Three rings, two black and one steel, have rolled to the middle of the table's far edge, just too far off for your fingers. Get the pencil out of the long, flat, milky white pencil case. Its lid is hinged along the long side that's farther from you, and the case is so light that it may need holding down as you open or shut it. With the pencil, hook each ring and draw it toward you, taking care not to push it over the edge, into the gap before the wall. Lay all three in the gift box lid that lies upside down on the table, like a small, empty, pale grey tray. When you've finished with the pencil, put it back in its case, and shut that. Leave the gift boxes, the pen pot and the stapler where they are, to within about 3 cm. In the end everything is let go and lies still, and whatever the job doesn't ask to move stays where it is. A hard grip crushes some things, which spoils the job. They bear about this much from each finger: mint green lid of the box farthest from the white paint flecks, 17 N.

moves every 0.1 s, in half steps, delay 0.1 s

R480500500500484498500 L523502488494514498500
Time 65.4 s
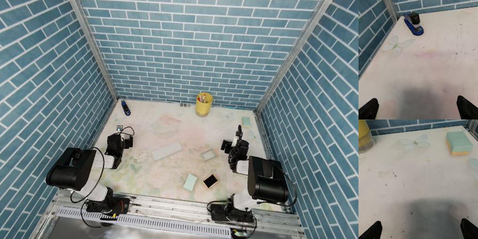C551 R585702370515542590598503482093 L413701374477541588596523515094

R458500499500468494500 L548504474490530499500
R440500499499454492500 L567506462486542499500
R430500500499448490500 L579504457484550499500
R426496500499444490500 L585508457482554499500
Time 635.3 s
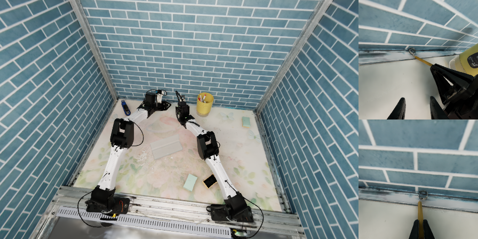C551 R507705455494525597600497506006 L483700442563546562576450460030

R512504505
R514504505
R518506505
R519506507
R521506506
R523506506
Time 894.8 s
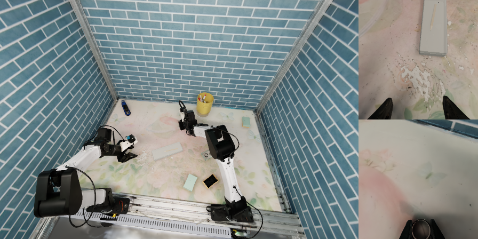C551 R506713420464554576590499543022 L436696345560572536549503413060

R502508498
R502506498
R502506498
R500506498
R502506498
R502506498
R502506498
R500506496
R502506498
R502506498
R502506498
R500502498
R500498496
R502494498
R502490498
R502488498
R502484498
R502484498
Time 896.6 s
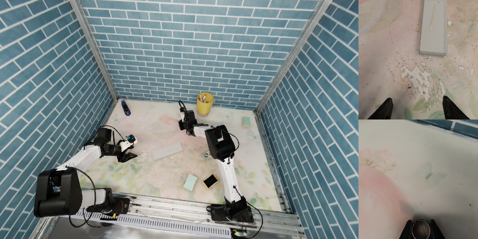C551 R506713420464554576590499543022 L436696345560572536549503413060

R502484498
R500486498
R500486498
R500486498
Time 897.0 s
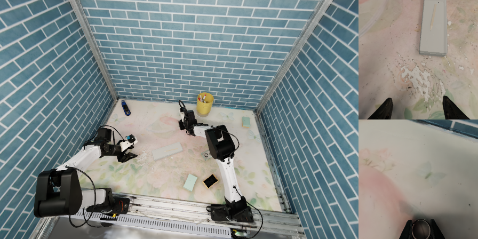C551 R506713420465555576590498543022 L436696345560572536549503413060

R500486496
R498486496
R498486498
R496486498
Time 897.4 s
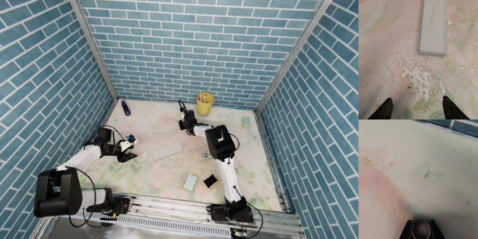C551 R507713420466556575590498543022 L436696345560572536549503413060

R496486500
R496486502
R496488502
R496488504
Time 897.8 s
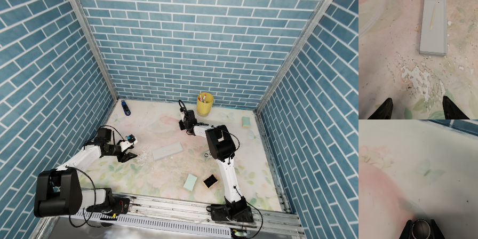C551 R507713419466557575590498543022 L436696345560572536549503413060

R494468504
R494448504
R496430506
R495412512508500505500
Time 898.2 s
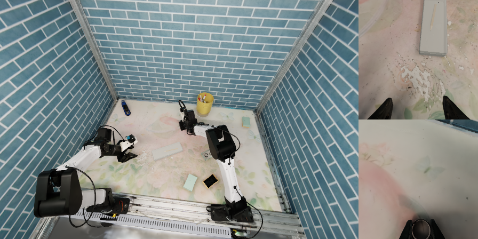C551 R507713418467560573590498543022 L436696345560572536549503413060

R492392521513500507500
R486374529517500509500
R485380535521500510500
R485398535523500510500
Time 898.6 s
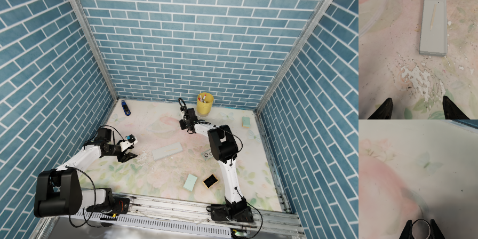C551 R508709416468564570590499543022 L436696345560572536549503413060

R486420531521500510500
R486434529519500509500
R486434531519500509500
R487432533521500510500
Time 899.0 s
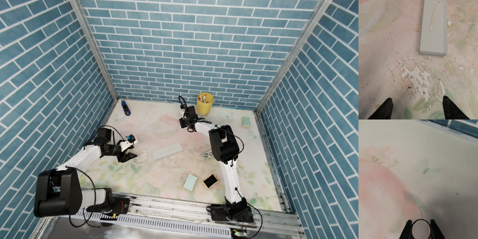C551 R508706416468563570590499543022 L436696345560572536549503413060

R488434531521500508500
R490448523517500507500
R491462517512500505500
R495476510508500503500
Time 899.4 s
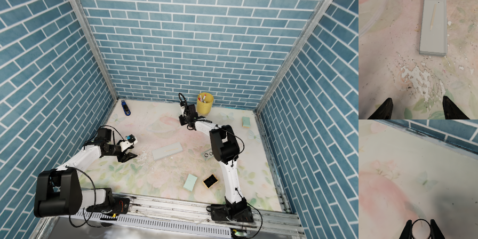C551 R507699419466558574590498543022 L436696345560572536549503413060

R498490504
hold
R502504498
R502506498
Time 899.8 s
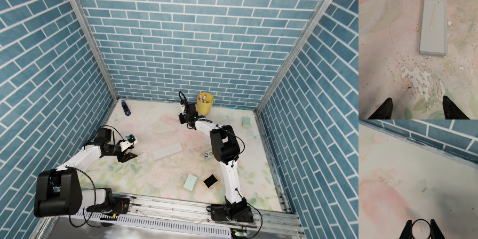C551 R506697421465555576590498543022 L436696345560572536549503413060

R502506498
R500506498
R500506498
R500506498
R502506498
R502506498
R500506498
R514500477496500498500
R526494456492500497500
R537488439490500497500
R537480435490498495500
R543486432488498495500
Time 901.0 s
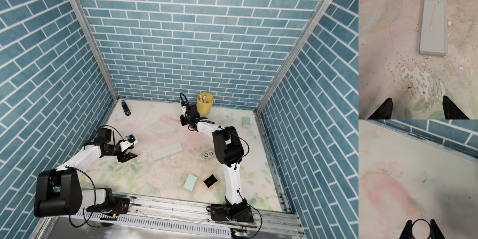C551 R509694414465557575590498543022 L436696345560572536549503413060

R548500430483498493500
R554516421481498491500
R553524415479498490500
R553530409481496489500
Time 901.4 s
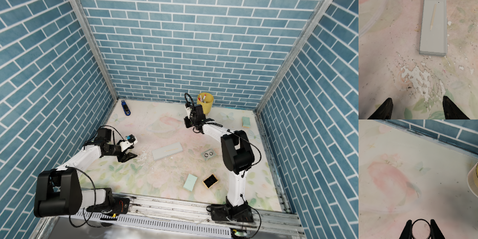C551 R516690404466560573590499543022 L436696345560572536549503413060

R553530409481496489500
R541528432485496491500
R541528434485496491500
R542528428483496493500
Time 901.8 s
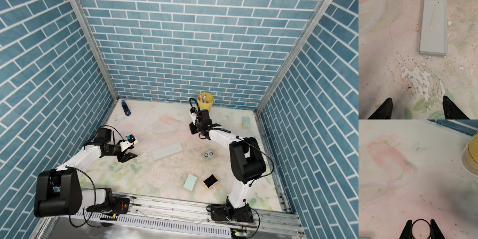C551 R523690393467564569590499543022 L436696345560572536549503413060

R539532435483496493500
R541528430483496493500
R542528426483496491500
R537534431483496491500
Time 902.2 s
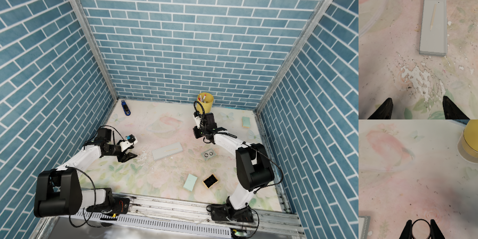C551 R528690384468567567590499544022 L436696345560572536549503413060

R540532427483496491500
R542532424483496491500
R539534431481496493500
R540532427481496493500
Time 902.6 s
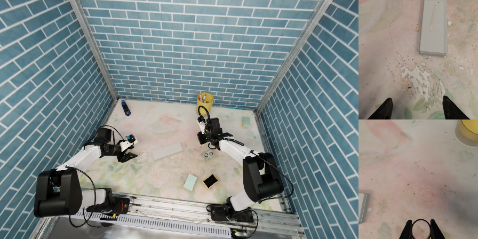C551 R534691375469570565590498544022 L436696345560572536549503413060

R542534422481496493500
R534538427479496494500
R536536425479496492500
R533534431479494494500
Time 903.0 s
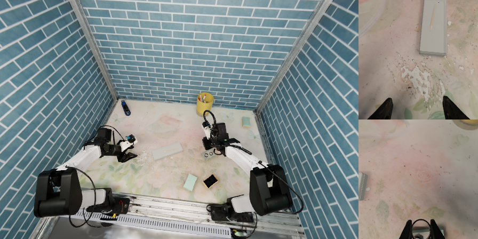C551 R540691367470572563590498544022 L436696345560572536549503413060

R534538427479494494500
R529544435479494494500
R520550444482494495500
R516552451482494495500
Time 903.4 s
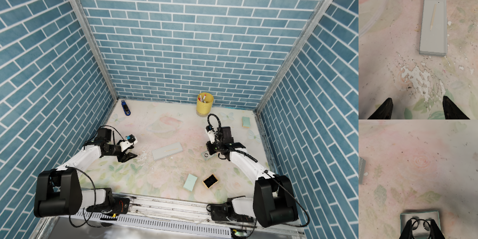C551 R545692360471574561590498544022 L436696345560572536549503413060

R511544461484496495500
R506538471488496497500
R502538478490496499500
R502542480490498499500
